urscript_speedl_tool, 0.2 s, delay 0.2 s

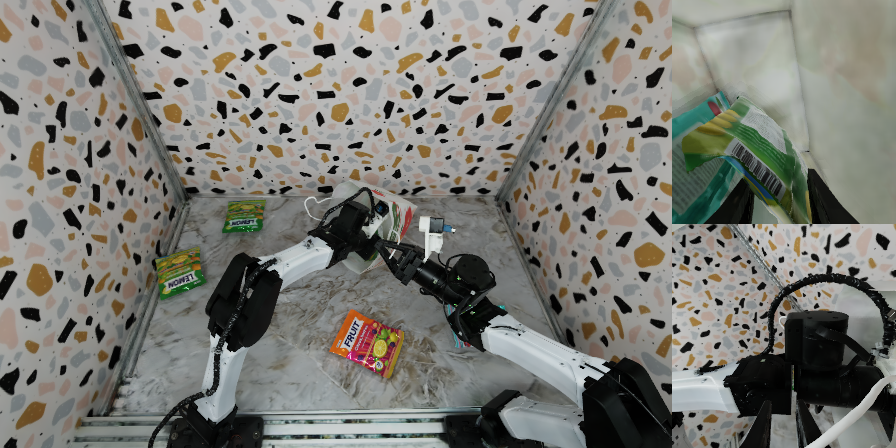R 110 583 433, -81 -11 57, 38 65 66, 19. L 119 753 587, 54 62 57, 69 7 -72, 37. Camera 895, 1 76 64, 100 -2 0

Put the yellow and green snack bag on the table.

speedl(in_tool([-0.001, -0.001, 0.002, 0.01, -0.01, 0.00]), a=5) # right
rq_move(210) # right
speedl(in_tool([-0.003, 0.001, 0.001, 0.01, 0.00, 0.01]), a=5) # left
rq_move(180) # left
